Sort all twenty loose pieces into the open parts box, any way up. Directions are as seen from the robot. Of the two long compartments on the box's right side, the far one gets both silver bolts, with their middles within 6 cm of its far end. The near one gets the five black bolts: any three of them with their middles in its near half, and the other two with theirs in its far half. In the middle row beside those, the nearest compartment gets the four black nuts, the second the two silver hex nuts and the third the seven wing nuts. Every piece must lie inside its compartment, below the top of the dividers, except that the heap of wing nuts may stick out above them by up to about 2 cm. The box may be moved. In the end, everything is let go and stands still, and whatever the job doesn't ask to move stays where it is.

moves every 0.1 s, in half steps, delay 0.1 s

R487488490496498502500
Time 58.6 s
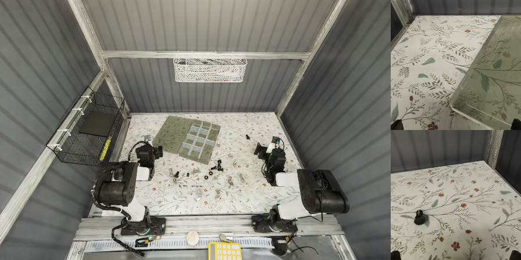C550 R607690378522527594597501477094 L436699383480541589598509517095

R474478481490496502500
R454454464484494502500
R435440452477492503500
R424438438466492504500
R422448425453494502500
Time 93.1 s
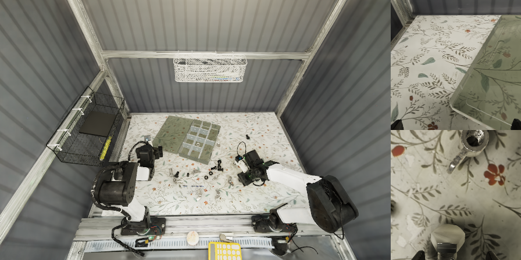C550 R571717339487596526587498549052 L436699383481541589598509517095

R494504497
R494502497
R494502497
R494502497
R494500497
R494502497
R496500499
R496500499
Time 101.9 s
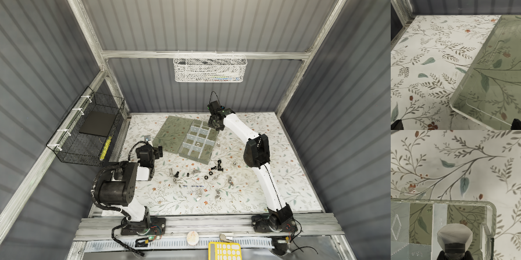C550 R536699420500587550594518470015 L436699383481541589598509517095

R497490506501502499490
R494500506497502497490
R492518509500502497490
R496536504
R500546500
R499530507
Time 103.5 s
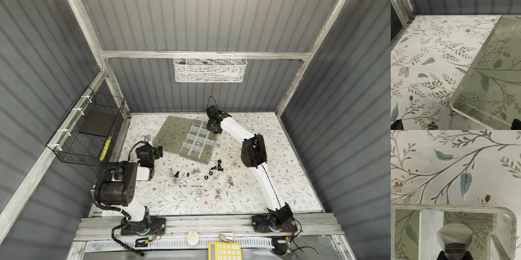C550 R534709421501588548594516469015 L436699383481541589598509517095

R500496506
R500496506
R502496504
R502496504
R502496504
R502496504
R502496504
R502496504
R502496504
R502496504
R502496504
R502498504
R502496504
R502498504
R502498504
R502496504
R502498504
R502498504
R502498504
R502498504
R502498504
R502498504
R502498504501502499514
R501498501501502499513
R503498503501502499511
R501498501
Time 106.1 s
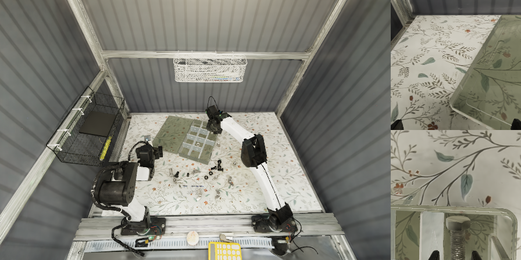C550 R534709422501587549594516469028 L436699383481541589598509517095

hold
hold
R506472494496500502500
R510444490490500504500
R506420462485496505500
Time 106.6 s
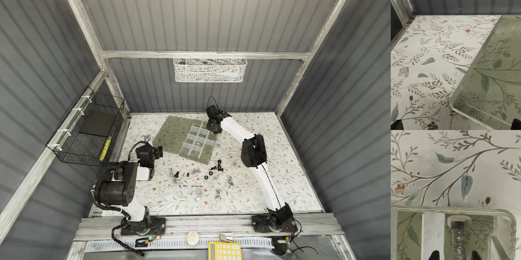C550 R534707422501587550594517469028 L436699383481541589598509517095

R503420428479494505500
R510458391463494498508
R516458379462494497508
R510450385465494499505
R506458381470494502508
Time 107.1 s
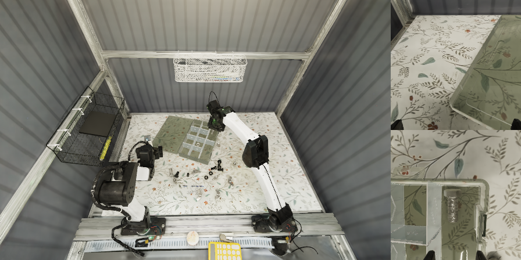C550 R536697413501592540594513469035 L436699383481541589598509517095

R503468381473496505508
R503476392479496505500
R498478404483498506505
R498484407483498506505
R502492402480498506500
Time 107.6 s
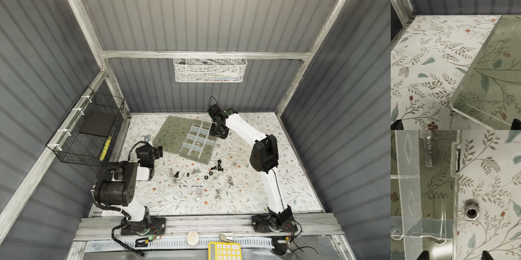C550 R537695394501597526595507470046 L436699383481541589598509517095

R503496398479498508500
R503498398479498508500
R503500398479498508500
R502504400476494508500
R504508404473492505500
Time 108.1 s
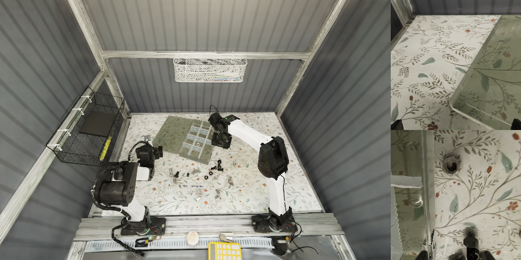C550 R539698376501599514596503471047 L436699383481541589598509517095

R507508412473492505500
R506502431476494505500
R505508452483496503500
R504512467487498502500
R504518473490498499500
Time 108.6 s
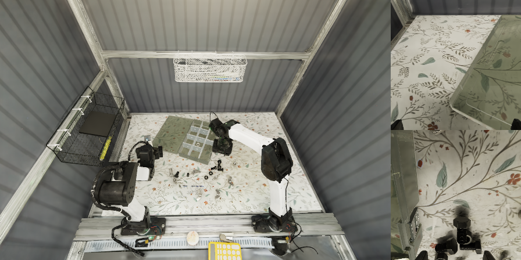C550 R540702367499600505596502472047 L436699383481541589598509517095

R504518476490500499500
R504520479490500499500
R505522477489500497500
R505526477489500495500
R508530477489500495500
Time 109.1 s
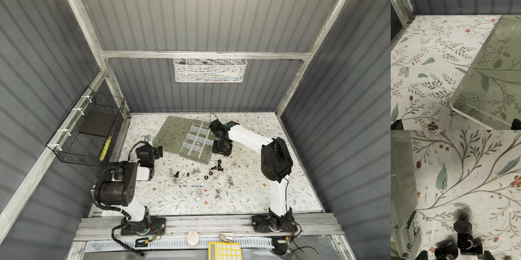C550 R539703368499600506596503472047 L436699383481541589598509517095

R508534477487502493500
R509530476487502493500
R509524476487500493500
R509518476489500495500
R511516474489500495500
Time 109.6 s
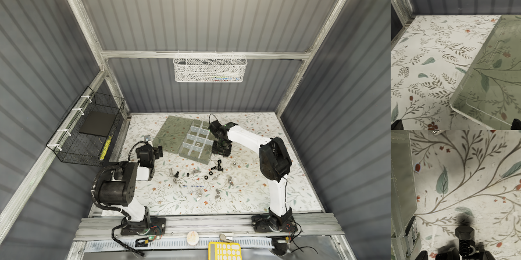C550 R539706368499600505596503472047 L436699383481541589598509517095

R511518474487500493500
R512516473487500493500
R512516473487500493500
R512516473487500493500
R512516473487500493500
R512516473487500493500
R511514474489500495500
R508512477490500496500
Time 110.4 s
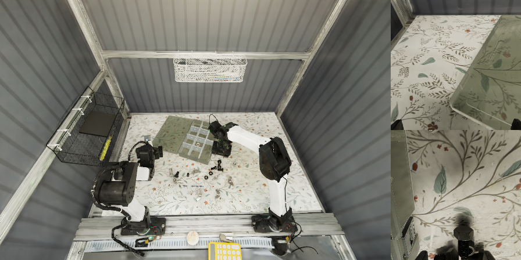C550 R539707367500600504596501472047 L436699383481541589598509517095

R505506486493500499500
R501502490
R501500493
R501502493
R501502493
R501502493
R501500493
R501500493
R501500493
R501500493
R501500493
R500500494
R498500496
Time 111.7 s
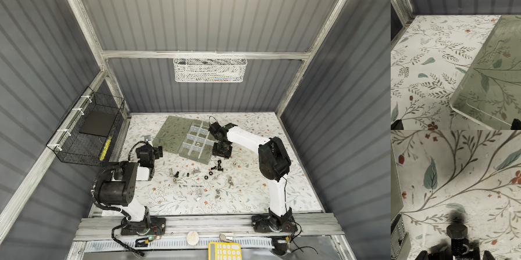C550 R540707365502600501596499472047 L436699383481541589598509517095

hold
hold
hold
R500514497
R498528496
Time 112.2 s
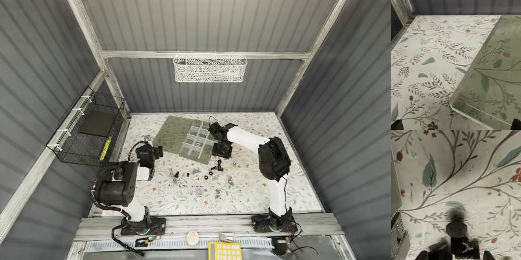C550 R540708365501600500596499472047 L436699383481541589598509517095

R498538496
R496538502
R493532507
R490524510506500503500
R490520510506500503500
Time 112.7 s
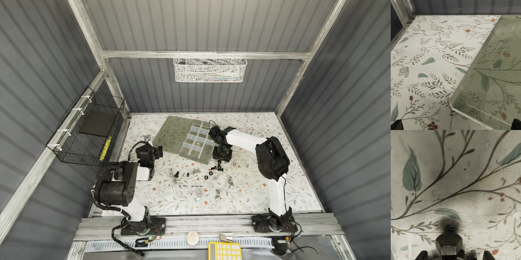C550 R541714363503600498596497472047 L436699383481541589598509517095

R492518509
R493520507
R494520506
R493516507
R494510506
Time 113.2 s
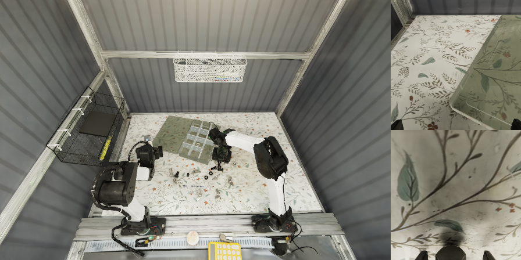C550 R541717363502600498596497472047 L436699383481541589598509517095

R493504507
R494502506
R494502506
R494502506
R496502504
R496502504
R496502504
R496502504
R496502504
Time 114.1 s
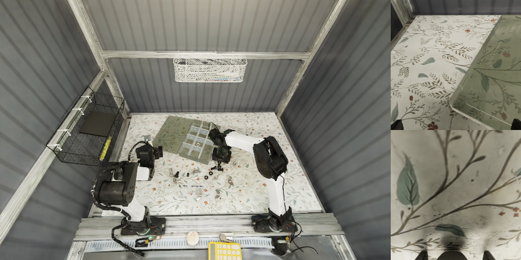C550 R541718363502600499596498472047 L436699383481541589598509517095

R496502504
R497500503
hold
hold
hold
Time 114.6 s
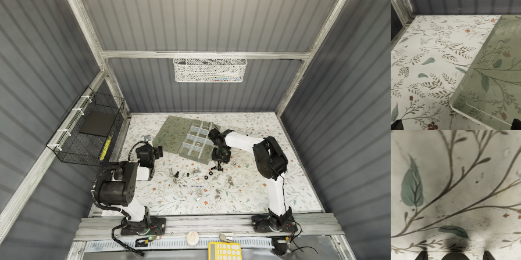C550 R540718364501600500596499472047 L436699383481541589598509517095

R500500500500500500472
R500500500500500500472
R500500500500500500485
R500500500500500500495
R500500500500500500495
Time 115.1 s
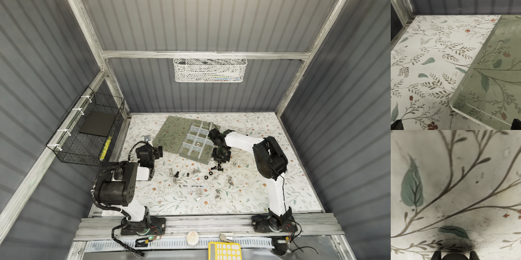C550 R540719364501600500596499472024 L436699383481541589598509517095

R500500500501500499495
R499454501503500500476
R497410503506502503490
R489382506504502501490
R478360512506504500490
R459366516506504500490
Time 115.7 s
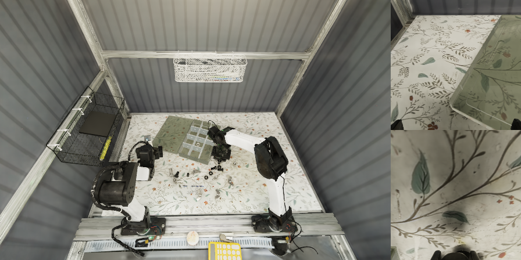C550 R539712364502600499596498471024 L436699383481541589598509517095

R451386511504506498490
R444436510500506494490
R442484508494508492490
R459508505493508490490
R463522512498508493490
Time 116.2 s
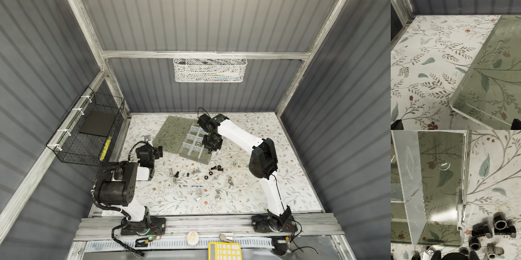C550 R524696370498600504595503470024 L436699383481541589598509517095

R464518521504508498490
R462512528510506501490
R478510517511506503490
R495508509511504503490
R503512506509504503490
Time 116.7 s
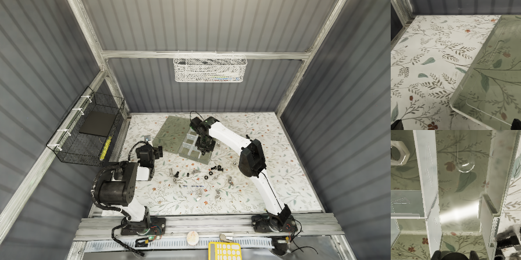C550 R517704371500600503594501467024 L436699383481541589598509517095

R503502511510502504490
R496484518513502507490
R495478520513502507490
R498476517511502505490
R499480516510502504490
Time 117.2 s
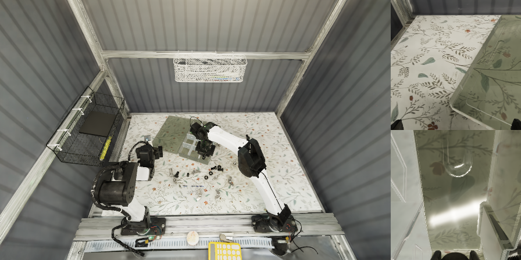C550 R518711370502600501594499466024 L436699383481541589598509517095

R502484513509500503490
R502486513509500503490
R503486511507500501490
R502482513507500501490
R502478513509500503490
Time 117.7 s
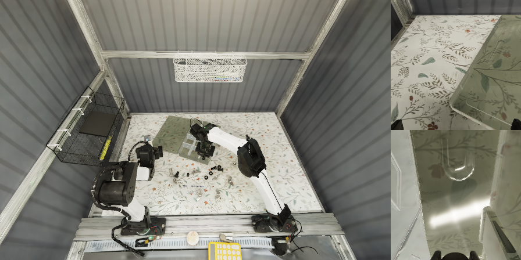C550 R518713370502600502594499466024 L436699383481541589598509517095

R502478513509500503490
R503478511507500501490
R502474513507500501490
R502474513507500501490
R502474513507500501490
R502474513509500503490
R502474513509500503490
R502474513507500501490
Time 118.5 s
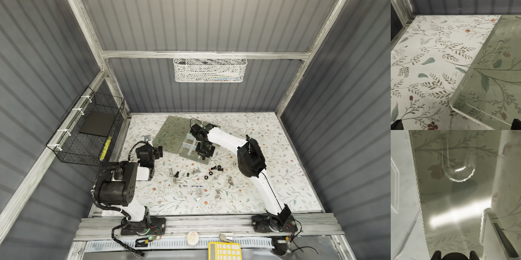C550 R518714370501600502594499466024 L436699383481541589598509517095

R502472513507500501490
R502472513507500501490
R502472513507500501490
R502472513507500501490
R502472513507500501490
R502472513507500501490
R502476510506500503490
R502480507
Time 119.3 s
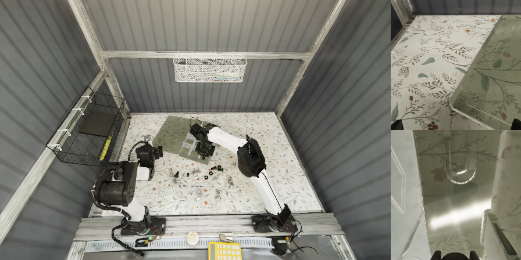C550 R518713371502600503594499466024 L436699383481541589598509517095

R502482504
R502482504
R502482504
R502482504
R502482504
R502482504
R502484504
R502484504
R502484504
R502484504503500503514
R502484504503500503506
R502484504503500503505
R500486506
R500488506
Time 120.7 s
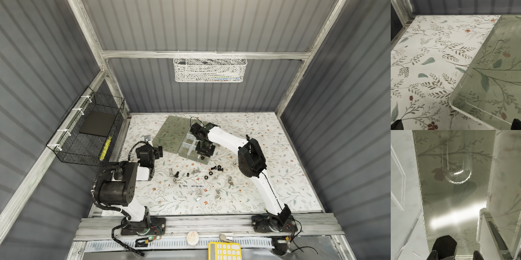C550 R518712371502600504594500466030 L436699383481541589598509517095

R499490504
R500494503
R509452508504498501500
R519410512507494504500
R540394522509488503500
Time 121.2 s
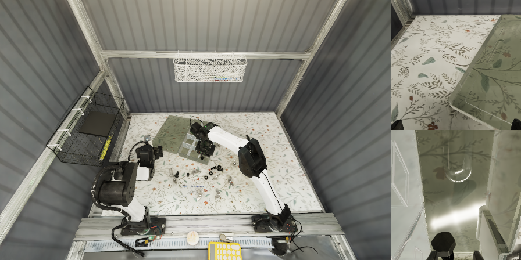C550 R518710371501600504594500466030 L436699383481541589598509517095

R563394527507484501500
R586430535504484498509
R594468538503484494509
R588492535500484494505
R584502531498482496508
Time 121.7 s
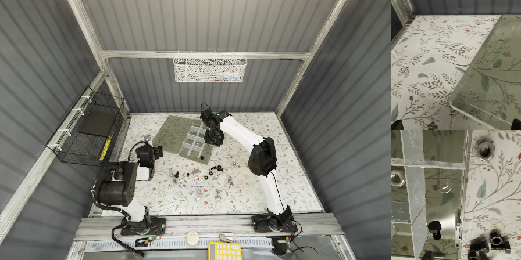C550 R530693378498599510596505472039 L436699383481541589598509517095

R580500532500480500508
R573496531500482503505
R572494535504482504509
R569496535504482504508
R570502534503480503500
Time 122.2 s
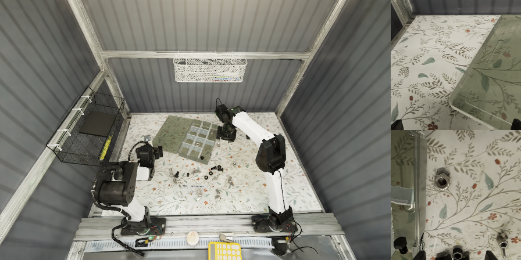C550 R547692385500600510598502478053 L436699383481541589598509517095

R544502526502484504500
R544510529502484504507
R547514534502484504507
R559520543502484504500
R546520536502486504500
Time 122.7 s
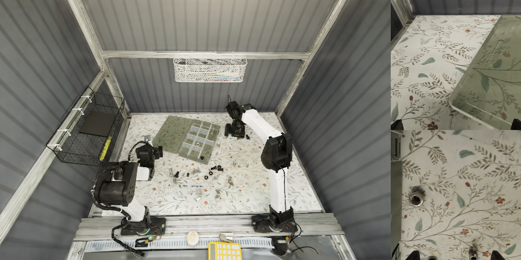C550 R560692391500599511599502485061 L436699383481541589598509517095

R550524540502486504500
R552528541500484503500
R560530547500484503500
R543534536500486503500
R553542529494486503500
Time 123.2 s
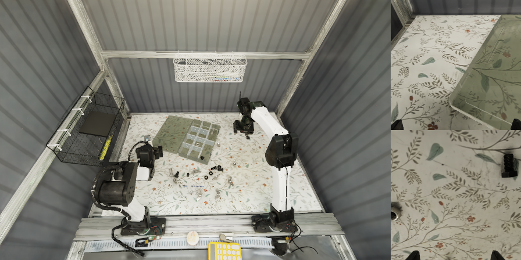C550 R573691398500599515600501490061 L436699383481541589598509517095

R556546523492484503500
R564550525490484502500
R566552532493482502500
R562548537499482501500
R547544537500480503500
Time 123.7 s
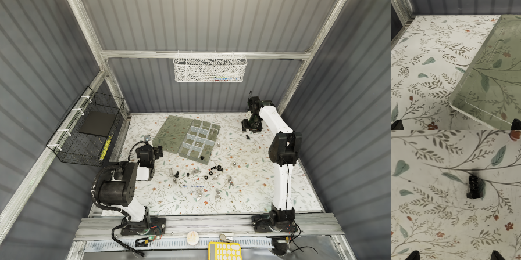C550 R587694403501599515600500496061 L436699383481541589598509517095

R533540532502482504500
R513548527500486503500
R502554516497490503500
R493560510496494504500
R494564506494498503500
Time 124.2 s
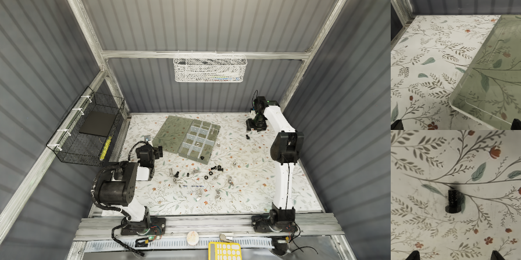C550 R594696407501599517600499503061 L436699383481541589598509517095

R494566503492498503500
R493562504493500502500
R496562504493500502500
R496564502493500502500
R496560502493500502500
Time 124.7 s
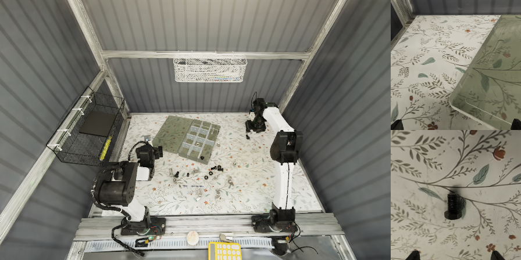C550 R594700407501599517600499503061 L436699383481541589598509517095

R496554502493500502500
R496546502493500502500
R496544502493500502500
R494546500493500502500
R494544500493500502500
R494544500493500502500
R494544500493500502500
R494544500493500502500
R494544500493500502500
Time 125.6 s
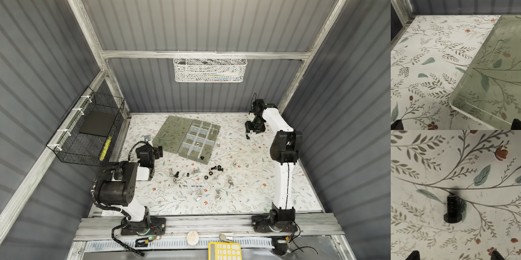C550 R594702407501599517600498503061 L436699383481541589598509517095

R496538499493500502500
R496526499
R496508499
R496500499
R496498499
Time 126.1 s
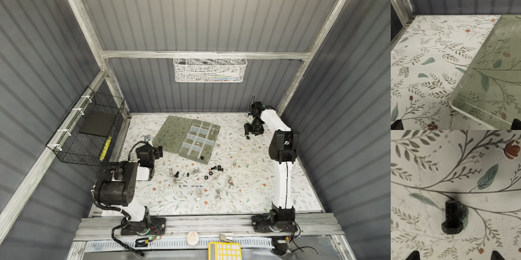C550 R594707407501599513600498503061 L436699383481541589598509517095

R496498499
R496498499
R496498499
R496498499
R496498499
R496498499
R496498499
R496498499
R496498499
R496498499
R489512500499492504500
R484526502500484506500
R484526502500486506500
R489532503500486506500
R492528509502490504500
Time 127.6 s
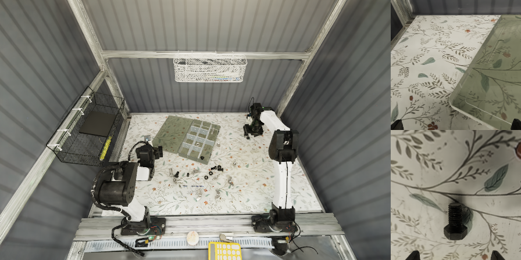C550 R593710407500599513600500506061 L436699383481541589598509517095

R495530509501490501500
R494530506501492501500
R499528504500496500500
R500524506
R502522507501500499500
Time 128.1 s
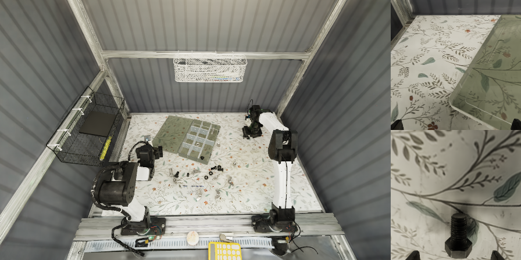C550 R593714408499599513600500509061 L436699383481541589598509517095

R503522506
R503522503500502497500
R503516503
R504512501
R504508501
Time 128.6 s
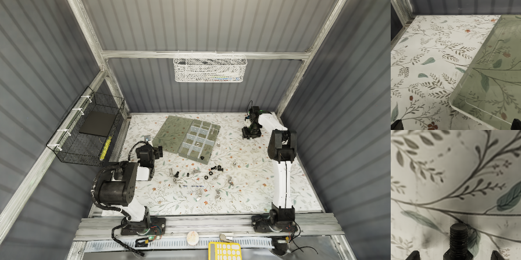C550 R593717409499599514600500508061 L436699383481541589598509517095

R503508500
R503508500
R503508500
R503508500
R503508500
R503508500
R503506500
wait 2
